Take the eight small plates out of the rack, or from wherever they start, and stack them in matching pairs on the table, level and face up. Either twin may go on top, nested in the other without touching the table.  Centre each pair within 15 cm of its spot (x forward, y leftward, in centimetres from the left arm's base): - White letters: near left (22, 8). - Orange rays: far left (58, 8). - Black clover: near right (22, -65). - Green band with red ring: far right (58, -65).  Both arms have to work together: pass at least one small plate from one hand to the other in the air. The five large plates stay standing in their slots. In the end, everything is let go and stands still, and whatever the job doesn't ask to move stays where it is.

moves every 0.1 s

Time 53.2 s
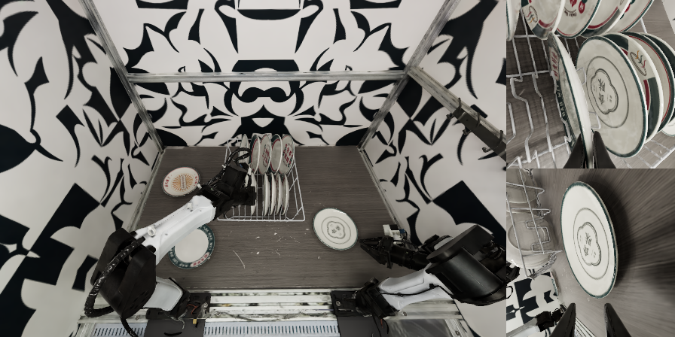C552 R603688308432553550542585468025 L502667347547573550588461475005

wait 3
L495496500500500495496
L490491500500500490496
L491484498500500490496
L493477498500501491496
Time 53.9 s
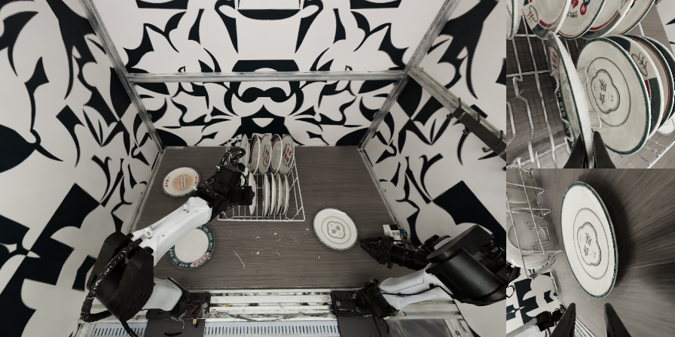C552 R603688308432553550542585468025 L500667347551570550586456475005

L497462497500501494496
L498446498502500495496
L499431500503500496496
L499420504506499495496
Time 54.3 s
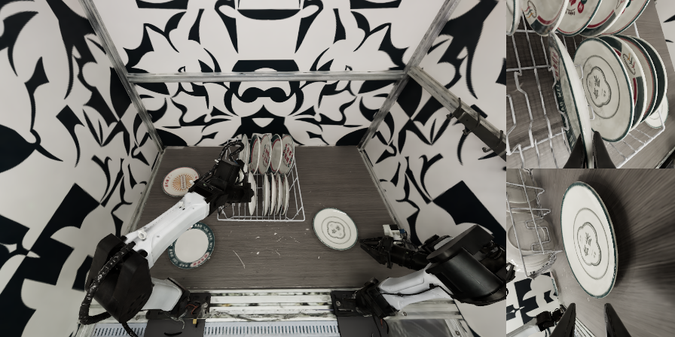C552 R603688308432553550542585468025 L500660346551573546586454477005

L497419499506499501496
L494425493505499508496
L489436481503499515496
L485450472501499521496
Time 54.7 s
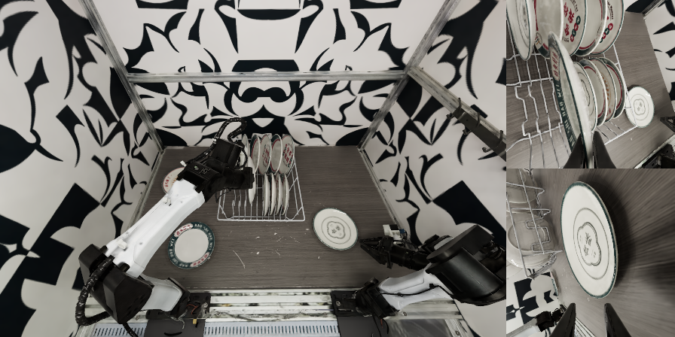C552 R603688308432553550542585468025 L500640346548573549588458477005

L478471465499498526495
L472484463498496529495
L467492463499495531495
L465494465501495531495
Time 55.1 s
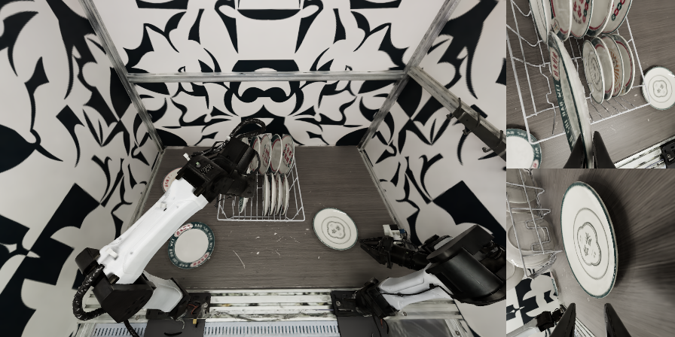C552 R603688308432553550542585468025 L497634332526585546596484477005

L463496469503495530496
L462498471505495529496
L460501473506495528495
L459504474508496528496
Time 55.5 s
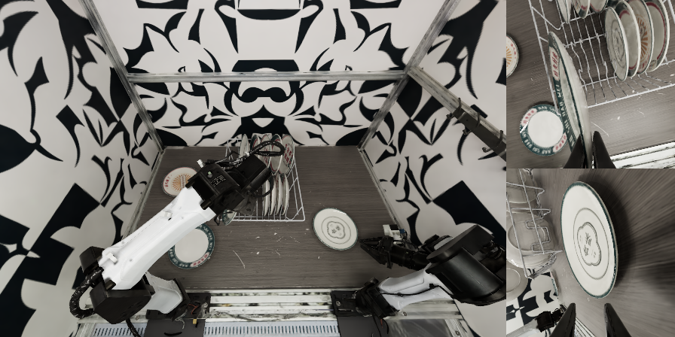C552 R603688308432553550542585468025 L492637323504589545597508476005

L457510475508497527496
L455511476509498526496
L456511481509499523496
L458512485509499522496
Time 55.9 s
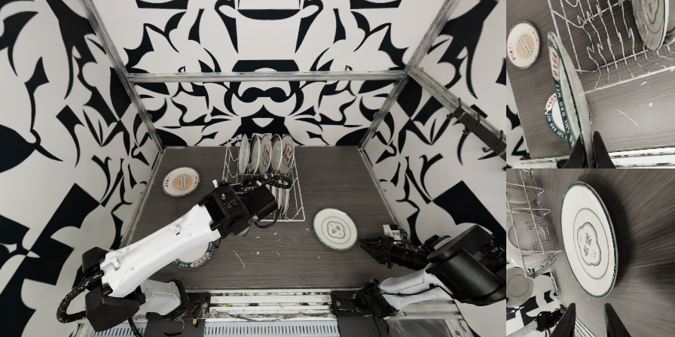C552 R603688308432553550542585468025 L483647313481587546590534473005

L460514488508499521496
L461515490508500520496
L462516491507500520496
L463515493508500519496
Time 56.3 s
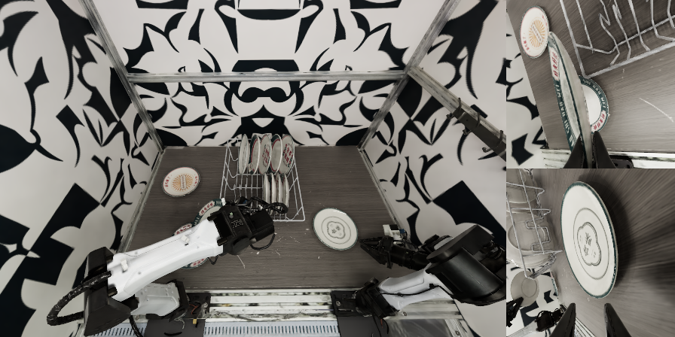C552 R603688308432553550542585468025 L474658307465582546581551471005

L465515495508500518496
L466516495507500518496
L467517496507500519496
L467517497507501519496
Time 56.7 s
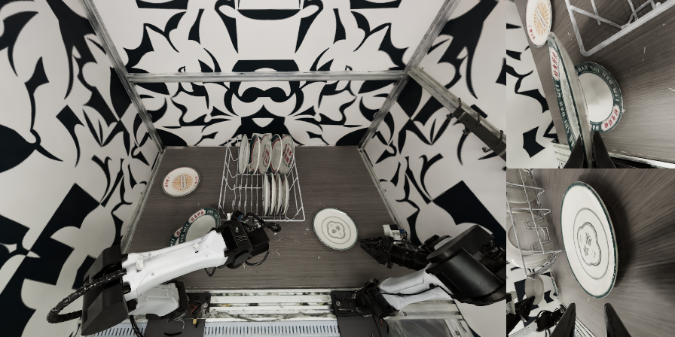C552 R603688308432553550542585468025 L465669303453575546572563471005

L468518498506501521496
L470518498505501521496
L478508501505501517496
L482505503505501516496
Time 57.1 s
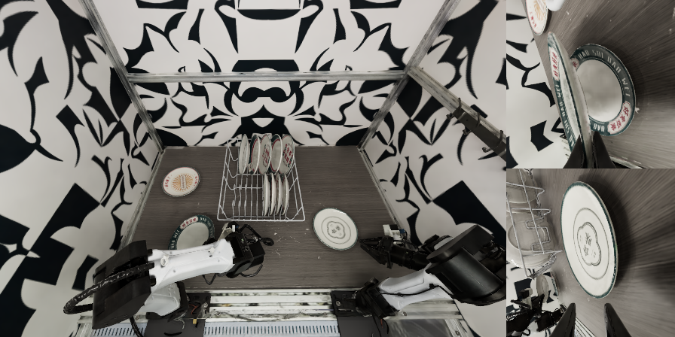C552 R603688308432553550542585468025 L459679300442568545563572471005

L484503504505502515496
L482505503504502517496
L483502502504502516496
L487498504504502514496
